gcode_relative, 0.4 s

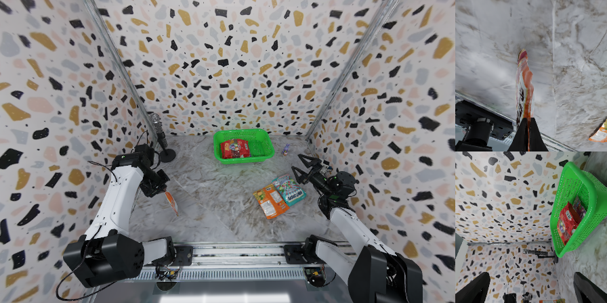R 332 -275 245, 86 51 -5, -5 -1 -100, 85. L 227 333 187, 11 -7 -99, 67 -73 12, 4. Camera -57 64 791, 64 -2 -77, -1 -100 2

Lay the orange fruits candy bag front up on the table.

T1 G91 G1 X0.1 Y-0.3 Z-0.3 A0.0 B0.0 C0.0 S84.7
T2 G91 G1 X7.2 Y-0.6 Z-14.6 A0.4 B7.0 C32.1 S0.0
